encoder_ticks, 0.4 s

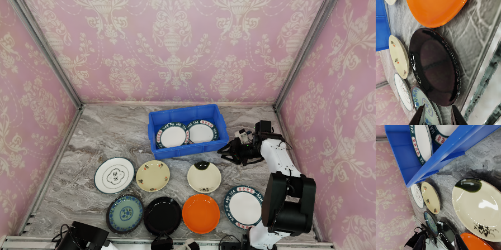R joints -8 92 66 -51 -53 19, 329 -215 154, 23 77 -60, -25 -55 -80, 30. L joints -105 118 79 -78 -43 -36, 34 3 71, 74 12 -66, -65 -11 -75, 29. Camera -107 -91 886, 62 2 -78, 2 -100 -1
1957,3096,2797,1469,1449,2267,30,852,3385,2946,1157,1554,1639,29

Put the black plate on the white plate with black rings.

1852,2989,2682,1407,1511,2175,30,852,3389,2945,1147,1550,1634,30
